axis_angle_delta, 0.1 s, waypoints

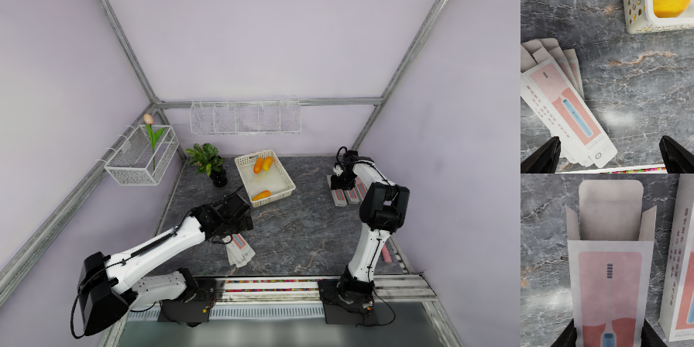R 449 -383 66, 15 0 -99, -3 -100 -1, 48. L 209 112 141, 32 -18 -93, 20 -95 26, 88. Camera -47 22 791, 64 1 -77, 1 -100 0

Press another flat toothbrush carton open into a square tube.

right position: 4.2 -3.4 -0.2; rotation: -0.40 -0.82 0.41 5.9; gripper: 3.6
left position: -1.2 2.4 -2.1; rotation: 0.12 0.67 0.73 10.8; gripper: 8.9
